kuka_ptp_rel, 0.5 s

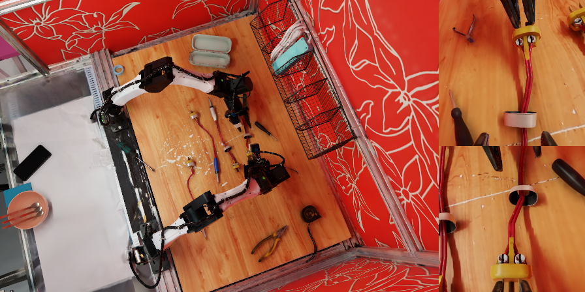R joints 10 137 108 -46 -46 -66, 479 -104 53, 8 73 -68, 99 -13 -3, 14. L joints -15 140 104 -21 50 73, 500 33 50, 15 -84 -52, -93 6 -36, 40. Camera 246 -350 1400, 9 24 -97, 94 -33 1

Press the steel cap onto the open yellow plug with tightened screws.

R: GRIP(7.1)
L: PTP_REL {A1 -2.23, A2 3.75, A3 2.04, A4 3.74, A5 -1.24, A6 -2.72}
L: GRIP(41.0)
